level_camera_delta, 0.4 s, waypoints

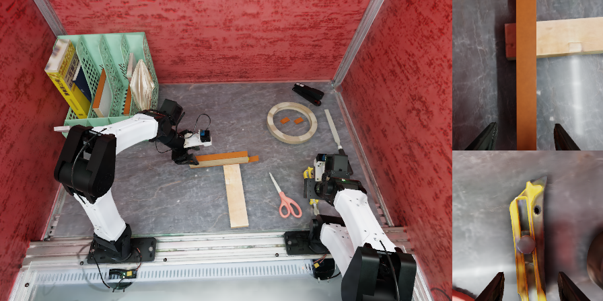R 318 813 353, 3 92 40, 100 -1 -7, 50. L -100 771 464, 54 84 1, 4 -1 -100, 55. Camera 848, 1 85 53, 100 -1 0

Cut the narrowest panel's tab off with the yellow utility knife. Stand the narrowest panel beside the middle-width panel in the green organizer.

R500512506502499500499 L505518499500498501499
